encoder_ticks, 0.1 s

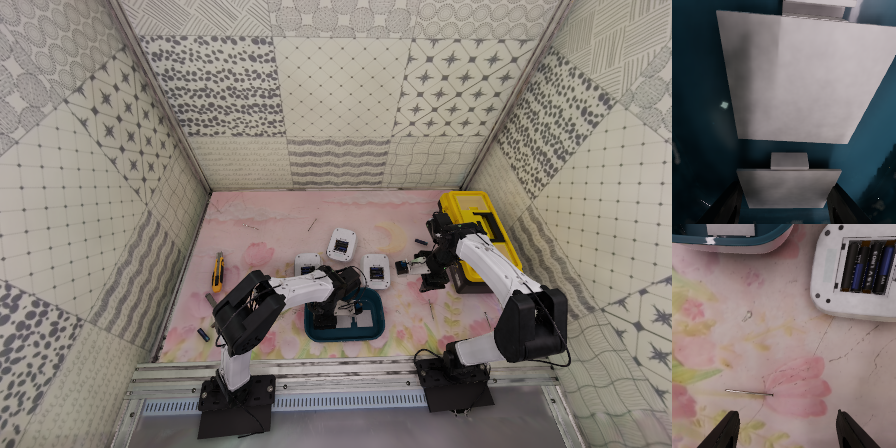R joints 5 83 64 -70 -12 -86, 237 -249 129, -1 21 -98, 100 1 -1, 65. L joints -55 109 67 -54 -5 35, 181 63 17, -1 12 -99, -100 1 1, 57. Camera -110 63 902, 60 -7 -80, -9 -100 2
2100,2987,2775,1249,1916,1069,65,1418,3290,2814,1429,1993,2444,57

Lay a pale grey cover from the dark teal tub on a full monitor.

2100,2987,2775,1249,1916,1069,66,1420,3284,2809,1421,2001,2447,44
